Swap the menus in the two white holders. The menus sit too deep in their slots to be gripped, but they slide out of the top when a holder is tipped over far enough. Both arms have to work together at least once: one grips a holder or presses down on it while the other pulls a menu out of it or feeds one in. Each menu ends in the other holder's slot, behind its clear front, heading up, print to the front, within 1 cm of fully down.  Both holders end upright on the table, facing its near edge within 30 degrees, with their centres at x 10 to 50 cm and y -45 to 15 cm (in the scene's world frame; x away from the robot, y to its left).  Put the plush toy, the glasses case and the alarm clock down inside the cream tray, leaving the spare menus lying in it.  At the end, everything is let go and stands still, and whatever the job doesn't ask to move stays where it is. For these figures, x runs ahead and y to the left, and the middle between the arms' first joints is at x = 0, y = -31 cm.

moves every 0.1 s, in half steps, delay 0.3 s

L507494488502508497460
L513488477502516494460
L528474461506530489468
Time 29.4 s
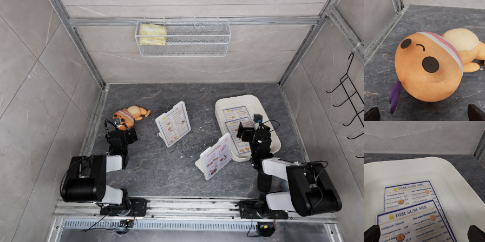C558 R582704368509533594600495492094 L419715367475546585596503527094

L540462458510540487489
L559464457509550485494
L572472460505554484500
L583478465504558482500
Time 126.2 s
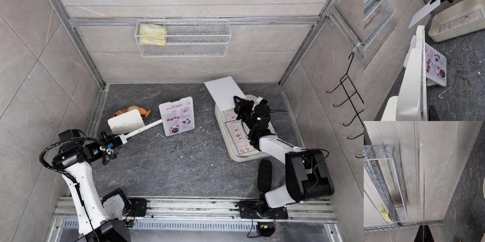C558 R560676388468512594502599488000 L448661331573530562540555427014

R486458436498490503500 L499442534551508512490
R483458431498490503500 L499440537553508516490
R478458427498490503500 L499440540554506519490
R478466430498490503500 L498440539554506519490
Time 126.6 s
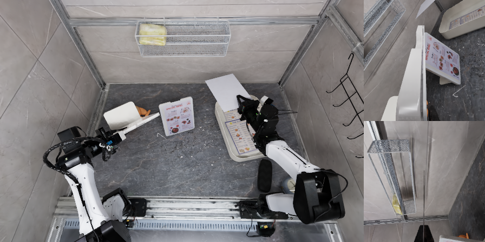C558 R560665381466509594502600491000 L445660336570525567541563434014

R479468423498490503500 L505442542556506523490
R479474420498492503500 L513440545560506527490
R479482426498492503500 L515440542560506527490
R479490420498494503500 L526442545563504529490
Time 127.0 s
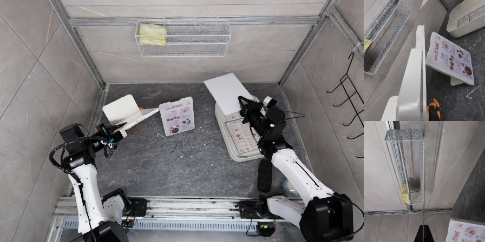C558 R558656371462506592502600494000 L444659342569521570539570440014

R483500418496498502500 L535444550568502530490
R483508424496498502500 L537442547568502530490
R486512423 L548444545569502528490
R486520426497504500500 L557442544572500531490
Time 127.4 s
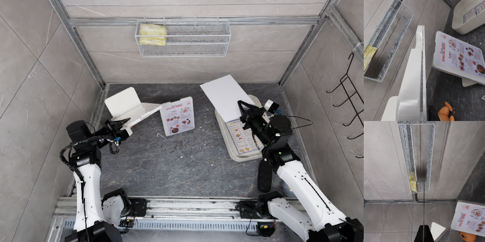C558 R553649359457504590501600497000 L448660347568518571533579448014

R487526429 L561440539573500529490
R489528439497506500500 L564442535572500528490
R492534448497510500500 L560442537573498526490
R488538453497510500500 L560440537573496524490
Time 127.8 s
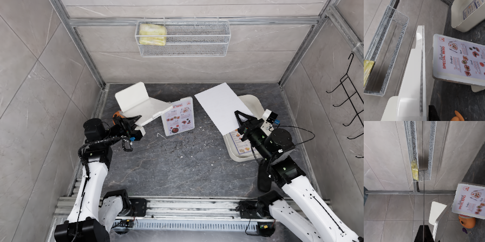C558 R548648346453502588501600498000 L458665352570517569522587456014

R497532468497512500500 L545432530569496518490
R505524486498514499500 L536432525563496514490
R508518499500514500500 L530434523558496510490
R502518501500510500500 L531434522557498509490
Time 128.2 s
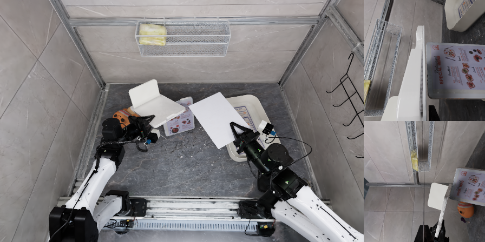C558 R543651336450501587501600499000 L470670356571518568510593466014

R499516502502508501500 L529434518554500506490
R499510502500506503500 L525434514550502504490
R500506500502504504500 L521434512546502503490
R500502500504504505500 L521436509544502502490
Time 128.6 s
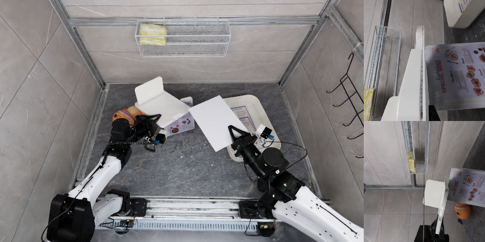C558 R543653335454503589502600498000 L475672358569517570504596473014

R498502499504502505500 L521436506544502502490
R497504498 L521438506543502500490
R497504498 L521440506542504502490
R500504497 L516438505538504499490
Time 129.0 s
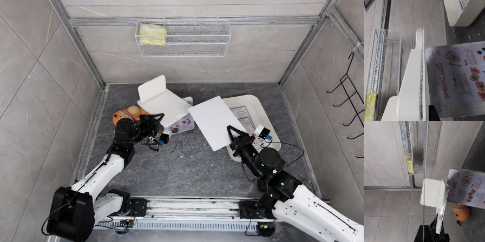C558 R542655336455504589503600497000 L478673360569515571501598478014

R502502497 L512438504537504498490
R504502495 L509436502535504497490
R504500495 L509436502535504497490
R504500495 L509436502535504497490
